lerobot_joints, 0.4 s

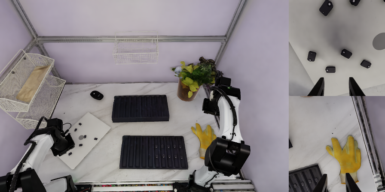R joints -19 92 94 -75 0 -1, 331 -410 212, 28 -9 -96, -30 -95 0, 27. L joints 13 69 43 -57 0 -24, 199 350 61, 12 3 -99, 59 -81 4, 33. Camera -121 -55 905, 63 -2 -77, -2 -100 0
{"right_j1.pos": -19.0, "right_j2.pos": 92.4, "right_j3.pos": 94.2, "right_j4.pos": -74.5, "right_j5.pos": -0.4, "right_j6.pos": -1.0, "right_grip.pos": 29, "left_j1.pos": 12.7, "left_j2.pos": 69.2, "left_j3.pos": 42.8, "left_j4.pos": -56.8, "left_j5.pos": -0.1, "left_j6.pos": -23.7, "left_grip.pos": 36}

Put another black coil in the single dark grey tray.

{"right_j1.pos": -19.0, "right_j2.pos": 92.4, "right_j3.pos": 94.2, "right_j4.pos": -74.5, "right_j5.pos": -0.4, "right_j6.pos": -1.0, "right_grip.pos": 29, "left_j1.pos": 15.1, "left_j2.pos": 69.3, "left_j3.pos": 40.7, "left_j4.pos": -54.2, "left_j5.pos": 0.1, "left_j6.pos": -22.0, "left_grip.pos": 36}
